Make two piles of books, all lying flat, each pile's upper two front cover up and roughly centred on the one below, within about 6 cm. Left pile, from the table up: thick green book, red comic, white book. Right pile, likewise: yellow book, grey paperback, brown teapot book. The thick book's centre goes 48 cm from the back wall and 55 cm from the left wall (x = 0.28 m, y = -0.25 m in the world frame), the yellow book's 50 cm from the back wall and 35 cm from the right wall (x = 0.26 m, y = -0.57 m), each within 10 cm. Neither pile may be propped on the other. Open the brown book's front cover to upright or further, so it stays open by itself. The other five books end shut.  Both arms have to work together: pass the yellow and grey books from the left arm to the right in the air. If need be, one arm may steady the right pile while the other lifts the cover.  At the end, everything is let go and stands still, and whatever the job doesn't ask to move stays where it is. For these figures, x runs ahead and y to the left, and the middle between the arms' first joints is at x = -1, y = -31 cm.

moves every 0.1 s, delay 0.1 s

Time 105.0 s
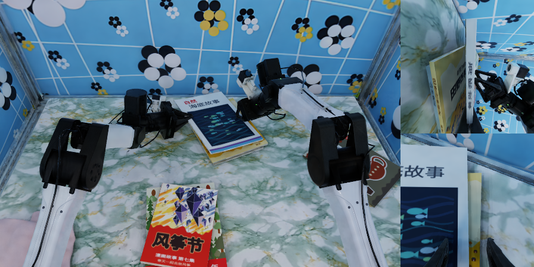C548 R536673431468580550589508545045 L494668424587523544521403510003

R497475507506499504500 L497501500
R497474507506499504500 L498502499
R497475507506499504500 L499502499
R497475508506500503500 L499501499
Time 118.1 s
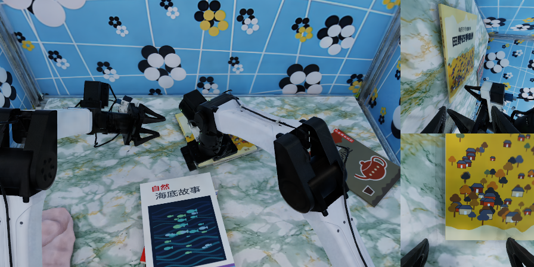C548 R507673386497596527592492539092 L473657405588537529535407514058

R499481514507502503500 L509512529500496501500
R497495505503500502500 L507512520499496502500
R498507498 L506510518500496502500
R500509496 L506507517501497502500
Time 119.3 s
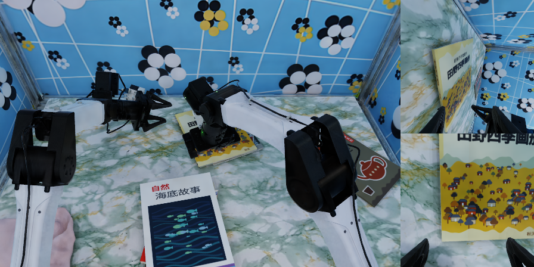C548 R507667390495594534593492536092 L476659419587536533533407515058

L504509503499498502500
L504509503500498503500
L504509503500498503500
L503507503
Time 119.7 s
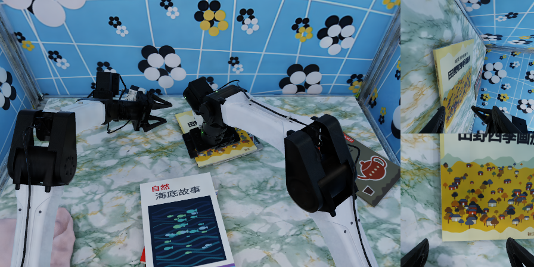C548 R507667390495594533593492536092 L476660419587537533533407516058

L501504502
L499501502
L499499502
hold
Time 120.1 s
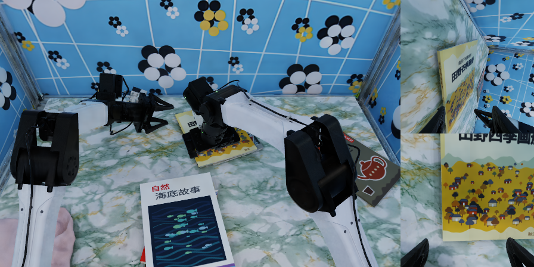C548 R507668389495594533593493536092 L477662419586538534535408517058

hold
hold
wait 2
R500512501500501499500 L503507502500502499500
R500524501500503499500 L506514504500503499500
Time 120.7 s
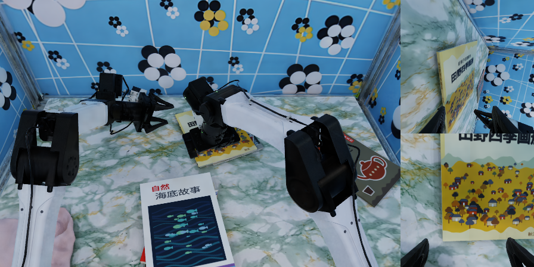C548 R507668389495594533593493536092 L477661420586538534535408516058

R500530501 L508519504500503499500
R501536500 L509520500
R503535499498502498500 L510516498
R504533498497501498500 L511510499502502499500
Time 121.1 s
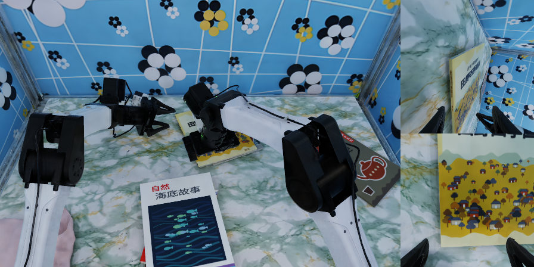C548 R507672390494594534593493535092 L478669421586539533535408518058

R510528498497502497500 L511505501502502499500
R514524499497502497500 L510503502
R514521500497502497500 L508503502
R516519501498502497500 L507503502
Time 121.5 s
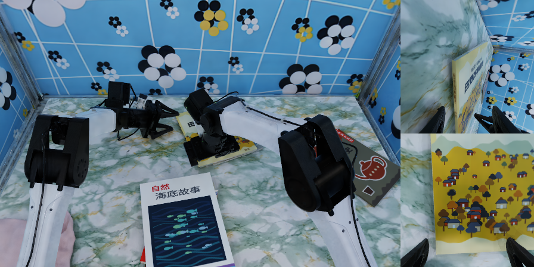C548 R508676389496595532593492535092 L481671421587538532535408516058

R512517501498502497500 L505502501
R511516500498501497500 L505502501
R510513500498500497500 L506503501
R510513500498500497500 L506505502
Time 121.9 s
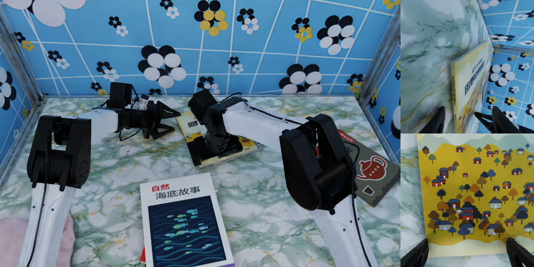C548 R510677390496595532594492534092 L482672422587538532535408516058

R510513500498501497500 L506507501
R510513500498501497500 L505507501499499500500
R510513500498501497500 L503507500
R510513500498501497500 L503508499
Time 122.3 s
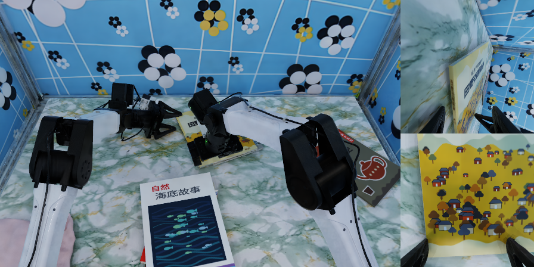C548 R510677390496595532594493534092 L483672422587538532535407515058

R510513500498501497500 L502508499
R509513500499501497500 L502508498
R508513499499501497500 L502508498
R506511499 L502508498
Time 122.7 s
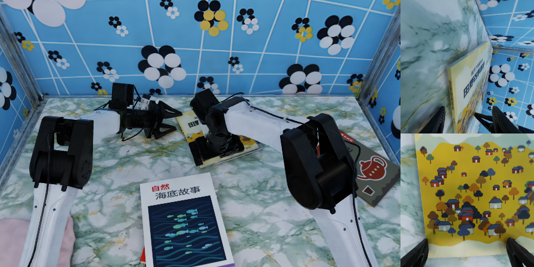C548 R511677390496595531594492534093 L483672422587537532534407515058

R505510499 L502508498
R505510498 L501507498
R505510499 L501507497
R505510499 L500507497497500501500
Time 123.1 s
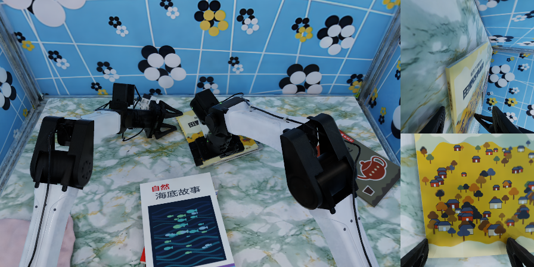C548 R511677390496595531594492534093 L483672423587537533534407514058

R505510499 L500507497
R505510499499501497500 L500507497
R506517493496501497500 L500507497
R507524488493501496500 L500507497
R507525487493501496500 L500506497
R507529483491500495495 L500506497
R507533480489500495495 L500506497
R507535478488500495500 L500505498
R508537476487500495500 L500505498
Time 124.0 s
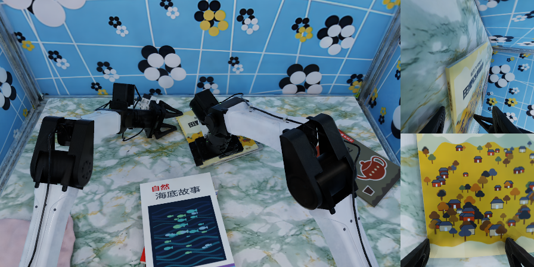C548 R511677390496595531594493534089 L483672423587537533534407514058

R508538475487500495500 L500505498
R508540474486500495494 L500505498
R509542471485500494494 L500505498
R510544470484501494500 L500505498
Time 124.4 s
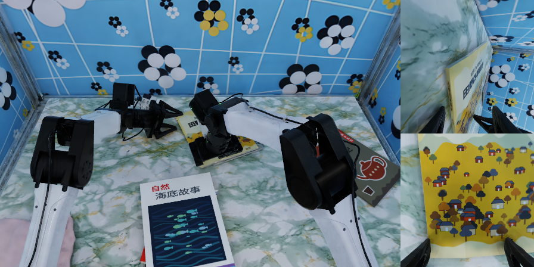C548 R510677390496595532594493535086 L483672423587537533535407515058

R512546469483501494500 L500505498
R512546469483501494494 L500505498
R512545470483501494494 L500505498
R513545470484501493500 L500504498
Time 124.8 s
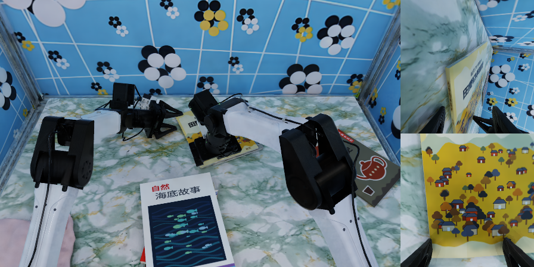C548 R510677390495595532593493535081 L483672423587537533535407515058

R514545470484501493500 L500505498
R514545470484501493500 L500505498
R514546470483501493500 L500505498
R514546470483501493500 L500505498
R514545470483501493500 L500505498
R514545470484501493500 L500505498
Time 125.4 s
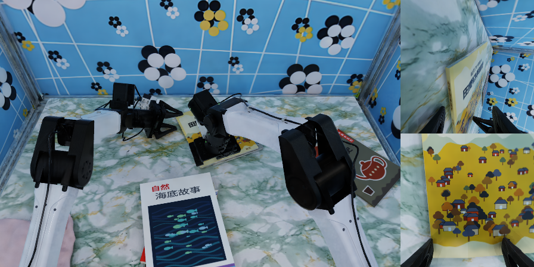C548 R510677390496595531593493535081 L483672423587537533535407514058

R514545470484501493500 L500505498
R514546470484501494500 L500505498
R514545470484501494500 L500505498
R514545470484501494500 L500505498
R514545470484501493500 L500505498
R514544470483502495495 L500505498
R515543470482502497495 L500505498
R515543470481503499493 L500505498
R516542469480503501495 L500505498
